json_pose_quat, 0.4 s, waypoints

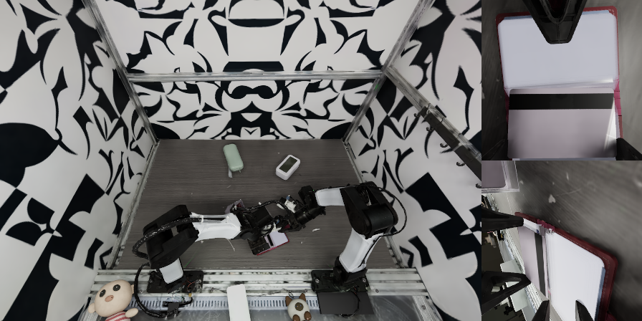R 190 -112 27, -30 76 -58, 20 -54 -82, 20. L 156 -17 29, 11 -35 -93, -95 -31 1, 85. Camera -122 64 896, 62 0 -78, 0 -100 0
{"right": {"position": [0.190, -0.112, 0.027], "rotation": [0.451, -0.873, -0.164, 0.089], "gripper": 0.020}, "left": {"position": [0.156, -0.017, 0.029], "rotation": [0.112, 0.797, -0.575, 0.147], "gripper": 0.085}}

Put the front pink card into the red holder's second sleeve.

{"left": {"position": [0.159, -0.026, 0.029], "rotation": [0.109, 0.795, -0.578, 0.145], "gripper": 0.081}}
